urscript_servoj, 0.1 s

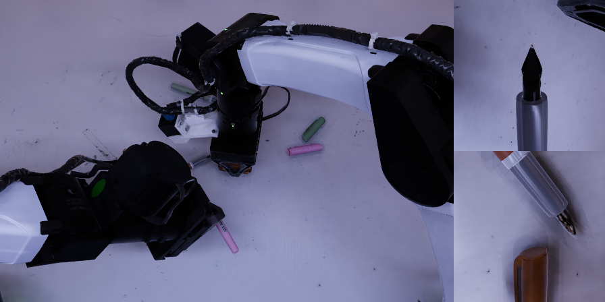R joints 45 126 98 -63 0 -37, 290 -8 42, -1 -1 -100, 99 -13 -1, 43. L joints -59 72 30 -6 0 -90, 167 27 83, 35 -58 -74, 37 -64 67, 10. Camera -109 1 695, 53 1 -85, 2 -100 0
servoj([0.7913, 2.1923, 1.7145, -1.1079, 0.0077, -0.6422]) # right
rq_move(136) # right
servoj([-1.0335, 1.2514, 0.5254, -0.1066, -0.0045, -1.5625]) # left
rq_move(227) # left

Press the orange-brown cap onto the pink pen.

servoj([0.7952, 2.2149, 1.6816, -1.0457, 0.0158, -0.6460]) # right
rq_move(138) # right
rq_move(255) # left
